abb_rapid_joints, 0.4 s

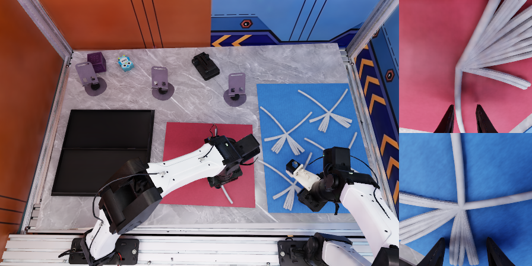R joints -8 70 29 -45 -3 -50, 172 -314 17, 8 6 -99, 68 -73 1, 50. L joints -57 124 93 -57 1 -79, 221 -47 29, 1 -4 -100, 36 -93 4, 27. Camera 18 4 863, 40 3 -92, 1 -100 -2
T_ROB_R: MoveAbsJ [-8.1,70.5,28.7,-44.8,-3.0,-49.7], vmax, fine, tool0;
T_ROB_R: g_MoveTo 50.0;
T_ROB_L: MoveAbsJ [-57.3,124.2,92.7,-56.8,0.5,-79.3], vmax, fine, tool0;
T_ROB_L: g_MoveTo 27.2;

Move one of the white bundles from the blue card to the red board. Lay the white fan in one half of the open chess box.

T_ROB_R: MoveAbsJ [-7.9,71.4,28.2,-44.4,-2.8,-49.4], vmax, fine, tool0;
T_ROB_R: g_MoveTo 49.7;
T_ROB_L: MoveAbsJ [-57.6,124.9,91.0,-56.5,0.5,-79.5], vmax, fine, tool0;
T_ROB_L: g_MoveTo 27.8;
